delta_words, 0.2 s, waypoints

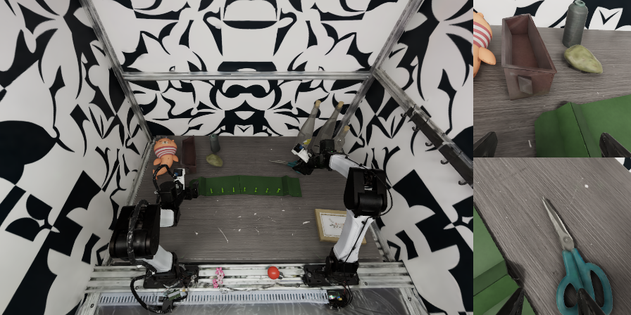R 325 826 613, -49 75 44, 62 -6 78, 47. L -222 821 500, 16 42 89, 99 -9 -13, 90. Camera 905, 1 78 62, 100 -1 0

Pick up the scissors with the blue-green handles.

R left 4 down 8 away 2 tipnear 4 ccw 6 tipleft 1 close 1
